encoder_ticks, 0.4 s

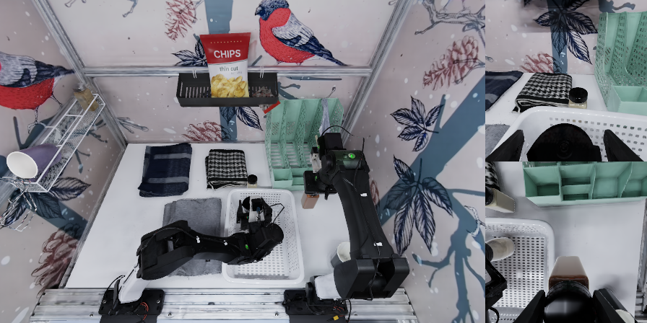R joints 1 82 92 -81 1 0, 294 -300 250, 31 1 -95, 1 -100 -1, 43. L joints -72 124 75 24 -80 -22, 296 -95 151, 99 15 -8, 15 -99 -3, 74. Camera -121 -63 896, 63 0 -77, 0 -100 0
2056,2985,3093,1131,2063,2052,43,1230,3464,2907,2326,1135,1793,74

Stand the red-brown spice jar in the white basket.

2056,2985,3093,1131,2063,2052,37,1240,3361,2920,2271,1129,1836,75
